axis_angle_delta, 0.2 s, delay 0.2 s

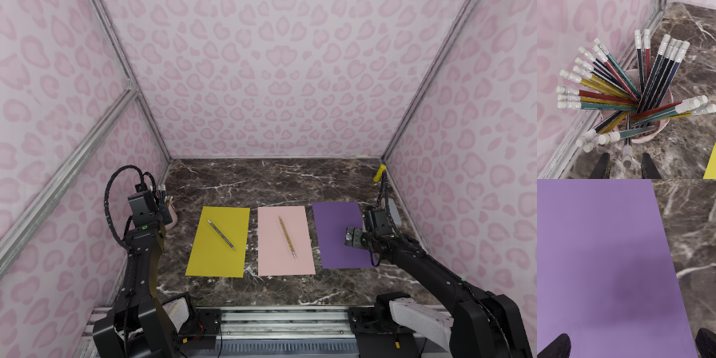R 256 -297 65, 50 -10 -86, -19 -98 0, 88. L 303 453 174, 65 42 -63, 47 -88 -9, 23. Camera -114 64 847, 65 -2 -76, -1 -100 1

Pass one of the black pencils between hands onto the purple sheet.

right position: 0.0 0.0 0.0; rotation: 0.78 -0.58 0.21 0.1; gripper: 8.8
left position: 0.2 0.1 -0.8; rotation: -0.26 0.94 -0.23 0.6; gripper: 2.4
